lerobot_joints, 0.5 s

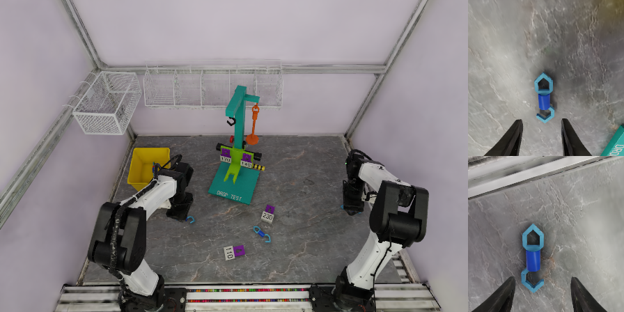R joints -15 110 75 -58 15 92, 313 -430 42, -11 -24 -96, -96 28 4, 57. L joints -14 95 62 -56 -2 -91, 277 243 57, 1 3 -100, 98 -22 0, 42. Camera -102 56 877, 63 -1 -77, -1 -100 1
{"right_j1.pos": -14.6, "right_j2.pos": 109.6, "right_j3.pos": 75.1, "right_j4.pos": -58.0, "right_j5.pos": 15.2, "right_j6.pos": 91.9, "right_grip.pos": 62, "left_j1.pos": -13.5, "left_j2.pos": 95.0, "left_j3.pos": 62.2, "left_j4.pos": -56.5, "left_j5.pos": -1.8, "left_j6.pos": -90.8, "left_grip.pos": 45}

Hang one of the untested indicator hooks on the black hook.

{"right_j1.pos": -16.3, "right_j2.pos": 108.4, "right_j3.pos": 77.5, "right_j4.pos": -58.4, "right_j5.pos": 12.5, "right_j6.pos": 90.2, "right_grip.pos": 63, "left_j1.pos": -13.5, "left_j2.pos": 95.1, "left_j3.pos": 62.2, "left_j4.pos": -56.5, "left_j5.pos": -2.5, "left_j6.pos": -90.8, "left_grip.pos": 45}
